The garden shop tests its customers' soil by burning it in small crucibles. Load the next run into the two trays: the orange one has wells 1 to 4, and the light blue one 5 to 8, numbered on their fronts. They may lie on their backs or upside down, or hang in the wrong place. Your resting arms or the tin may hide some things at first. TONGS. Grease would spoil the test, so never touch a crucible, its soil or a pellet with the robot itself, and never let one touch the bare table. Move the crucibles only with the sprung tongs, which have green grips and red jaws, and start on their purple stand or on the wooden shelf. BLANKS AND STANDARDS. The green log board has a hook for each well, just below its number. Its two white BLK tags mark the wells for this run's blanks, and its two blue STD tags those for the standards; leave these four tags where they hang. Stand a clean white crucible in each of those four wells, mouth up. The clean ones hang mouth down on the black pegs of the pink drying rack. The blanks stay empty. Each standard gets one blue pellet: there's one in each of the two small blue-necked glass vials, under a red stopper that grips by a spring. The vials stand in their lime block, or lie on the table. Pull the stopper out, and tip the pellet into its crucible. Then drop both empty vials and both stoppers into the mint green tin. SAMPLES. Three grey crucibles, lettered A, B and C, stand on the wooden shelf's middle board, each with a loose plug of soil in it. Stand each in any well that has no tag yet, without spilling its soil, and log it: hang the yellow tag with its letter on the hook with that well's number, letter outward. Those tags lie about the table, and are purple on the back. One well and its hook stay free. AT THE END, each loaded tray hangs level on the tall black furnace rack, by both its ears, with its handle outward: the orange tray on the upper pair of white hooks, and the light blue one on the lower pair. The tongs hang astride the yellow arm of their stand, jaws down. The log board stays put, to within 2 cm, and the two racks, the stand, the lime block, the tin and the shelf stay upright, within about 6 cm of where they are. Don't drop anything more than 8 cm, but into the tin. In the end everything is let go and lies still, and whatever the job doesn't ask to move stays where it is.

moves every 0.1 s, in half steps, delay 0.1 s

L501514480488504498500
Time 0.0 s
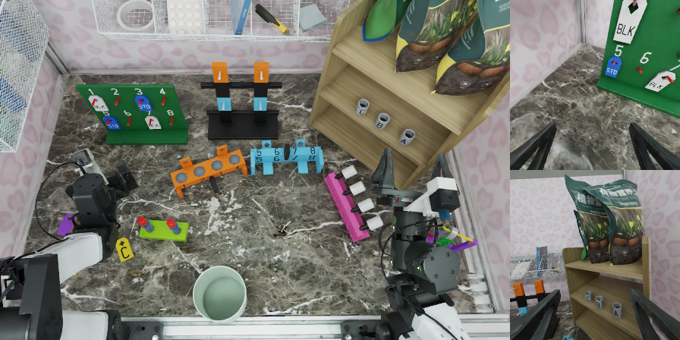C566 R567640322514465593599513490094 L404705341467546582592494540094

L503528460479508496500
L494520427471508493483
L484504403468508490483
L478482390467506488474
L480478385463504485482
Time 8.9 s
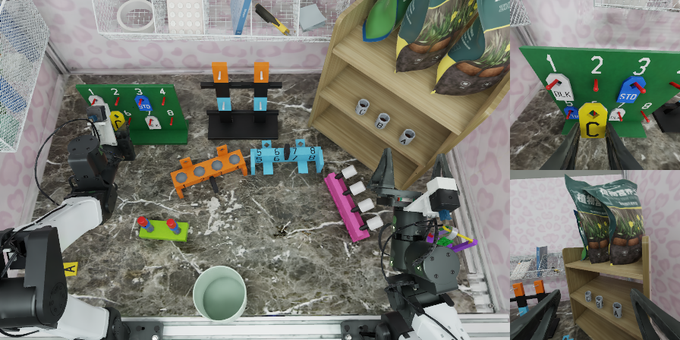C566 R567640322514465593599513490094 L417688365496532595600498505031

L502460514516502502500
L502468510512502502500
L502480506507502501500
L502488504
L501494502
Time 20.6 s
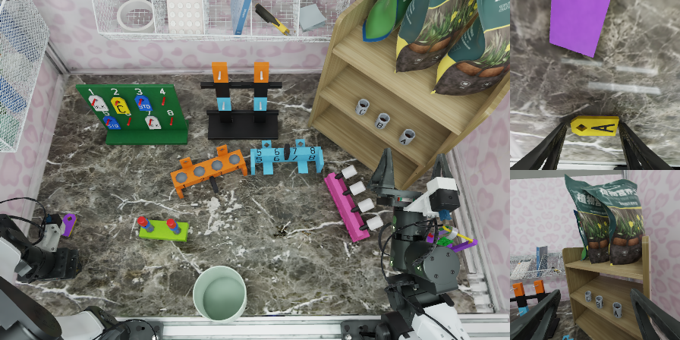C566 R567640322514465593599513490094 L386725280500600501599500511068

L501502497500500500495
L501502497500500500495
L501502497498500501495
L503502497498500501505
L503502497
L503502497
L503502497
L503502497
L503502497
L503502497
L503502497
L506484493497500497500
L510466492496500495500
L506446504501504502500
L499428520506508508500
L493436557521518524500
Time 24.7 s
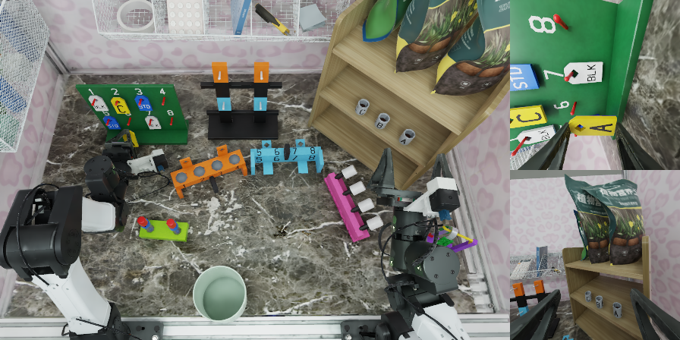C566 R567640322514465593599513490094 L417710364499530595502595470056

L503476518509500501500
L501476519509500501500
L500480515508500499500
L499486509
L502494504
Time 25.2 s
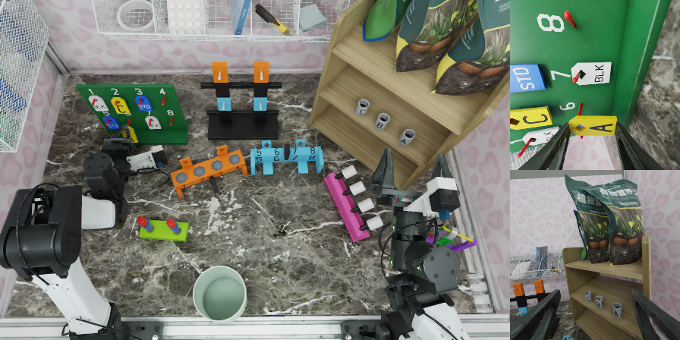C566 R567640322514465593599513490094 L417708366499527596502596473056

L501494502
L501494502
L501494502
hold
hold
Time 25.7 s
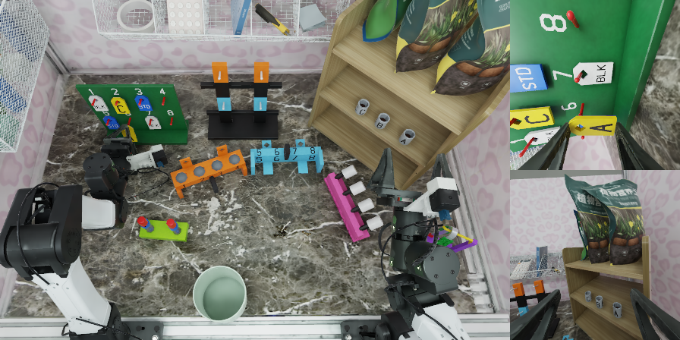C566 R567640322514465593599513490094 L417707366499526597502597474056

hold
hold
hold
L502502504
L504502509
L505504511
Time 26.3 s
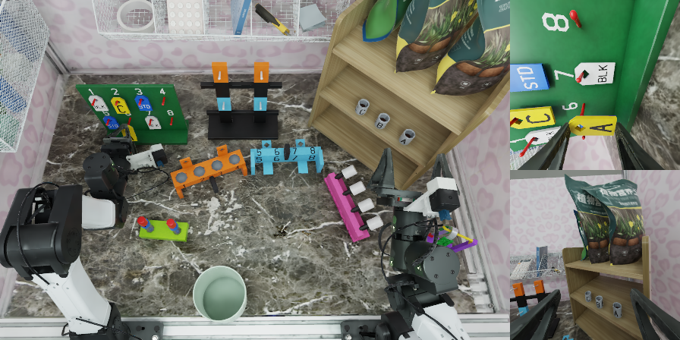C566 R567640322514465593599513490094 L417707366499526597503597475056

L507504512
L507506506
L505506502
L504506498
L504506498
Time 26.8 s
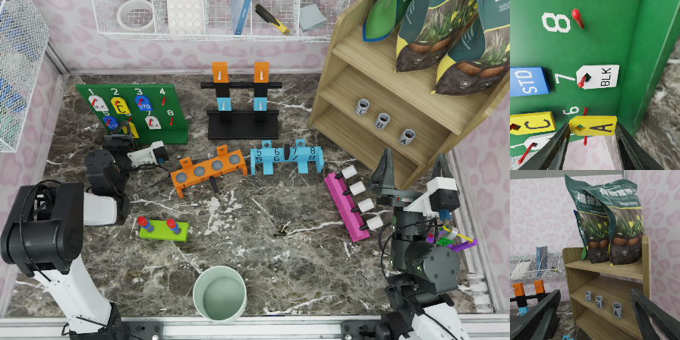C566 R567640322514465593599513490094 L418707368500525597503597475056

L504506498
L502506499
L501506497
L499506498
L499506498
L499506498
L499504498
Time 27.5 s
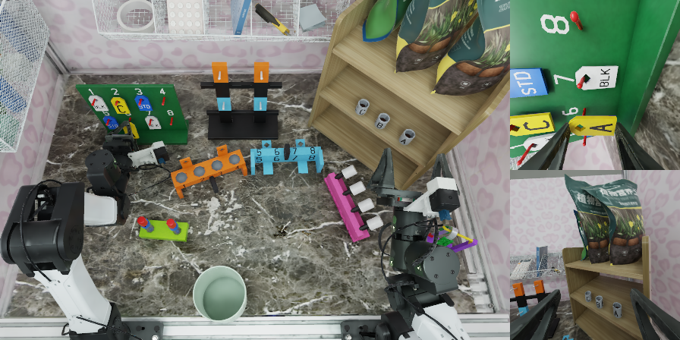C566 R567640322514465593599513490094 L418707368500525597503597475056

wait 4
L497500499
L496500500
L491500499
L489500500
L491500499
L494500500
L494500500
L494500500
L494500500
hold
hold
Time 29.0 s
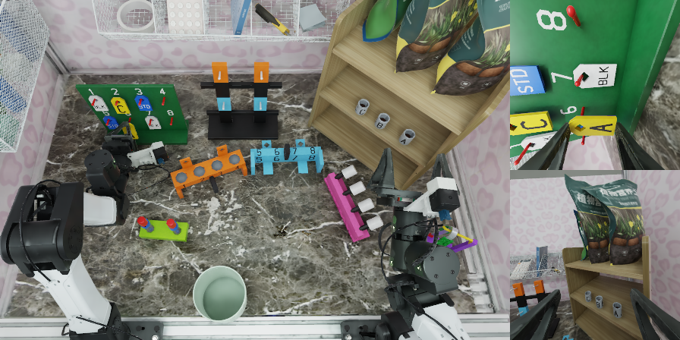C566 R567640322514465593599513490094 L417707368499526597503597474056

hold
hold
hold
hold
hold
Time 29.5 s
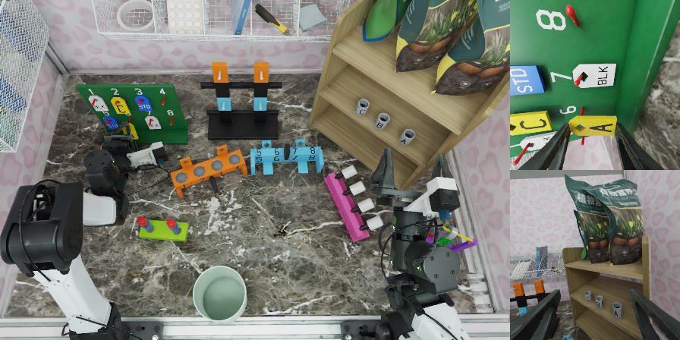C566 R567640322514465593599513490094 L417707368500526597503597474056

L503498501
L506500504
L507500506
L509502507
L506502508
L503504512
L503504512
L502504510
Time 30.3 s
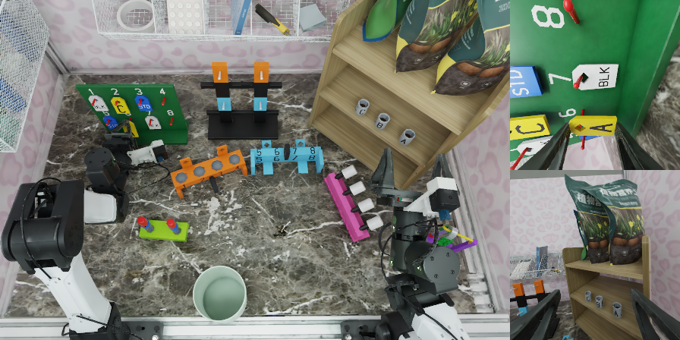C566 R567640322514465593599513490094 L417708370500525597502597475056

L504502505
L503502503
L504500500
hold
L504502500
L504500500
L504500500
L504500500
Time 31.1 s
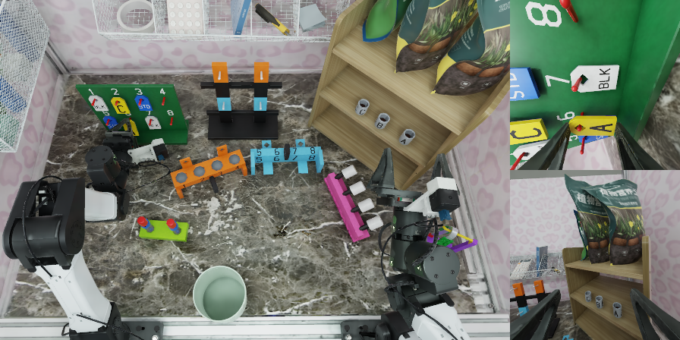C566 R567640322514465593599513490094 L417708371500526597502597474056

hold
hold
hold
hold
hold
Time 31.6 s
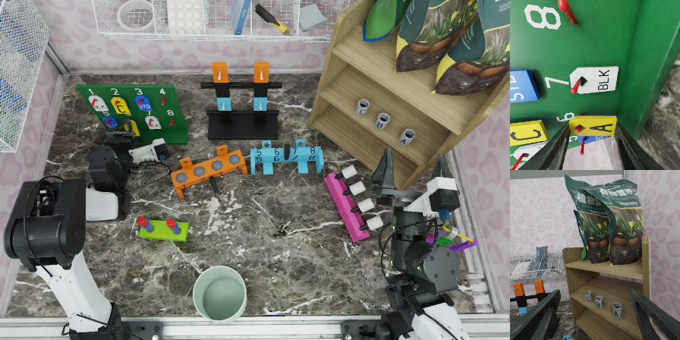C566 R567640322514465593599513490094 L418708371500526597502597474056

L500500504
L499502509
L499502513
L496506512
L499506507497500499514
L499506503497500499513
L498506501498500501508
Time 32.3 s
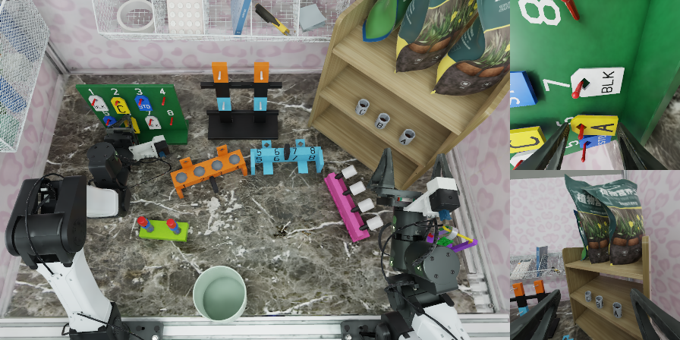C566 R567640322514465593599513490094 L417708373500525597502597475064

L497504499
L500504500
L499504498
L499504498
hold
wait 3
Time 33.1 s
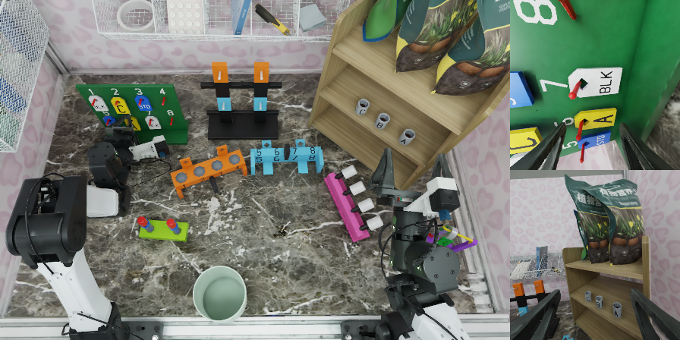C566 R567640322514465593599513490094 L417709373500526597502597474069

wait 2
L498496486
L497492471
L495482450504500498500
L495458441510500498500
L491460441504496494500
L485474448498492490500
L469496446485480478500
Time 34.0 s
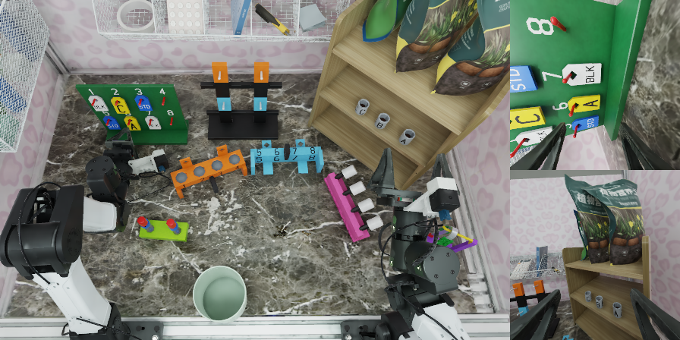C566 R567640322514465593599513490094 L418710363499530595503595470069

L458524435470468469500
L447536414456456457500
L440542397449448450500
L439534389446444442500
L440530386446442438500
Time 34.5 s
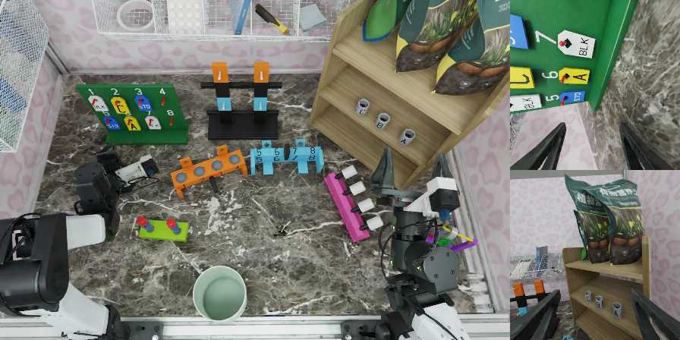C566 R567640322514465593599513490094 L410711350489547587527586457069

L451532382443446435494
L460530382444448432494
L463524383444450432495
L468522381446450432500
L472522380443450430500
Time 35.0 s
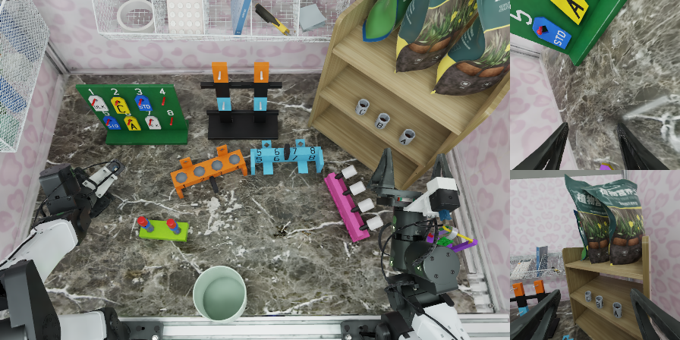C566 R567640322514465593599513490094 L397713332483575564569555453062

L476520378443450430500
L477512386449452434500
L478512394452456437500
L487514410458462446495
L490508428466470455495
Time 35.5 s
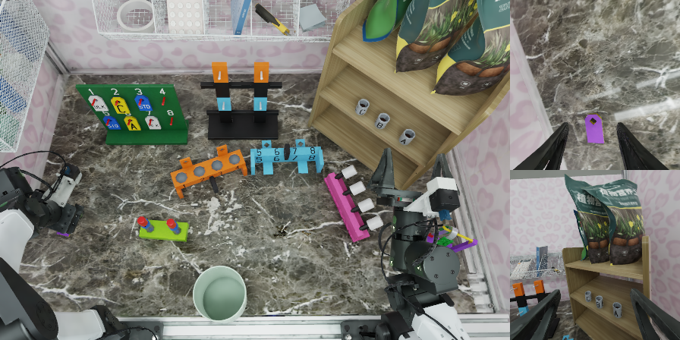C566 R567640322514465593599513490094 L386714316493592538593520469061

L494500455480480472500
L493496477491488482500
L502494488495494489500
L506494493498496490500
L510494494499498492500
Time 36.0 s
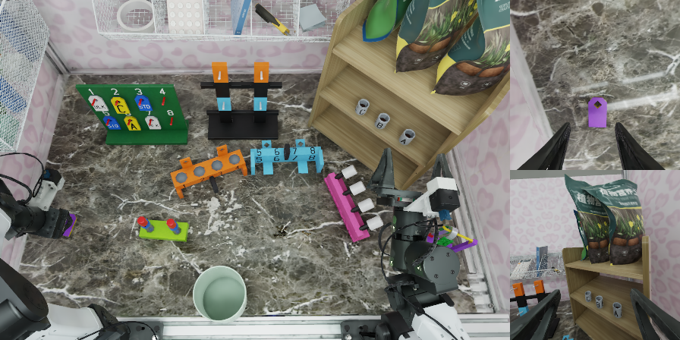C566 R567640322514465593599513490094 L380716309502596526598504480057

L510492494499498492500
L510492494501498491500
L510492494501498491500
L508494494500498494500
L506494498
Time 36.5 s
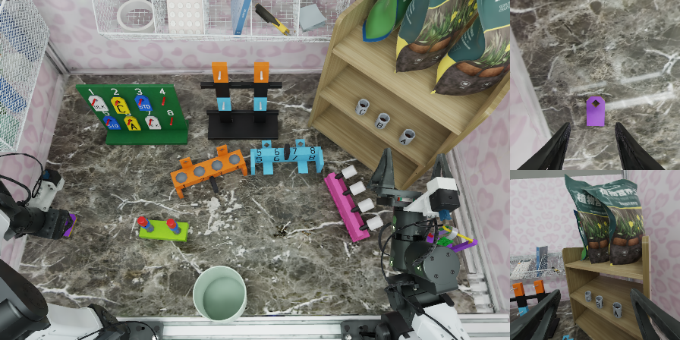C566 R567640322514465593599513490094 L381716308504597526598501481057

L504494500
L501496502
hold
hold
hold
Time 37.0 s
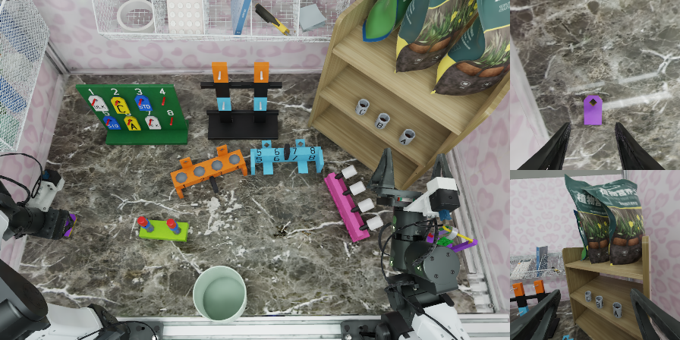C566 R567640322514465593599513490094 L382715308505597525598499482057

L496514512506500504500
L497532523509500507500
L499548524509502505500
L503562518
L507556512499502498500
L508542503496500495500
L507526501
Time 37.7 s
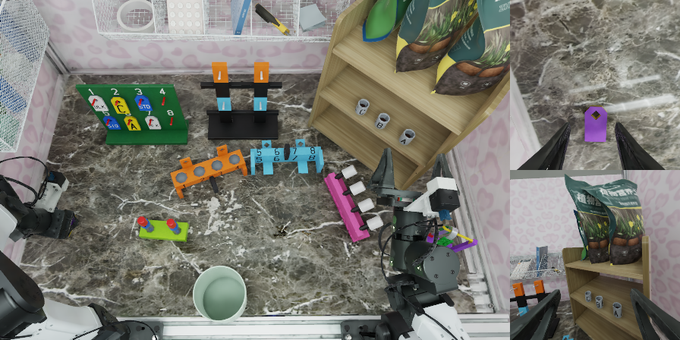C566 R567640322514465593599513490094 L381722310504596528598501482057

L506520500
L506516500
L506514500
L506514500
L506516500
L506514500
L506512498
